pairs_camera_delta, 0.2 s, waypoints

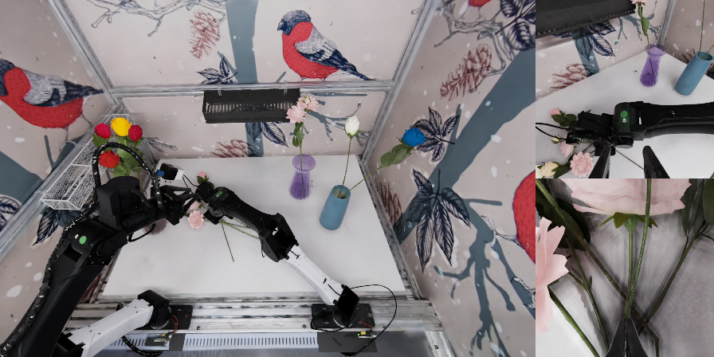R -231 163 983, -27 37 89, 53 -71 46, 4. L -218 45 624, 55 -29 79, 80 45 -39, 30. Camera 871, -2 -64 -77

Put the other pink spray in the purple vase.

R: position x=-4 y=-3 z=-2 rotation rx=+0.6 ry=-1.2 rz=+0.8 grip=-4 | L: position x=+0 y=+0 z=+0 rotation rx=-0.1 ry=+0.0 rz=+0.0 grip=+1
